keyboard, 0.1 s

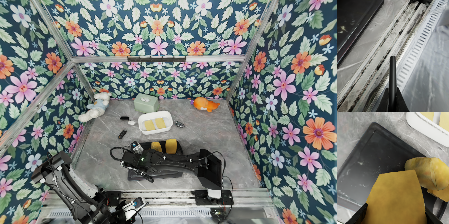R -125 763 284, -10 86 50, 81 -22 55, 65. L -148 797 53, 57 76 33, 51 -1 -86, 9. Camera 889, 0 78 63, 100 1 0

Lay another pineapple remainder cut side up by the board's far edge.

R> a7 r1 w9 i3 e2 j2 x2 L> x9
